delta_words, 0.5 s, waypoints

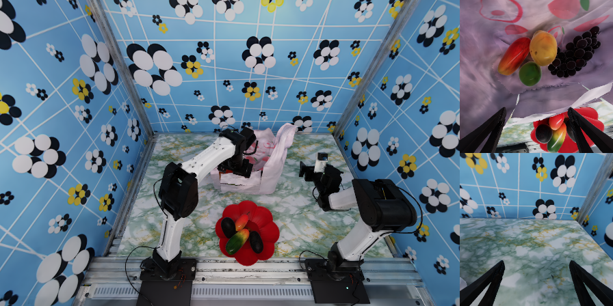R 390 726 558, 2 24 97, 100 -2 -2, 92. L 23 691 479, 3 99 14, 96 1 -28, 91. Camera 842, 0 76 65, 100 0 0

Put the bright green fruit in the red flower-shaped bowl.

R right 0 L left 6 down 34 away 19 tipaway 2 ccw 6 tipleft 2 open 1
